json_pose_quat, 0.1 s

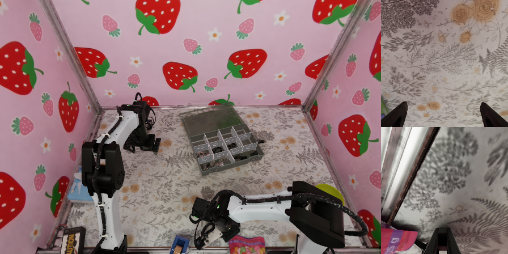R 110 -60 17, 7 -9 -99, 83 56 1, 11. L 402 256 102, 0 0 -100, -12 -99 0, 96. Camera -124 46 900, 64 1 -77, 0 -100 -2
{"right": {"position": [0.110, -0.060, 0.017], "rotation": [0.051, 0.470, 0.881, -0.023], "gripper": 0.011}, "left": {"position": [0.402, 0.256, 0.102], "rotation": [0.002, -0.998, 0.060, 0.002], "gripper": 0.096}}

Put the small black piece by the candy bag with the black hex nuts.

{"right": {"position": [0.126, -0.060, 0.069], "rotation": [0.051, 0.473, 0.879, -0.017], "gripper": 0.000}}
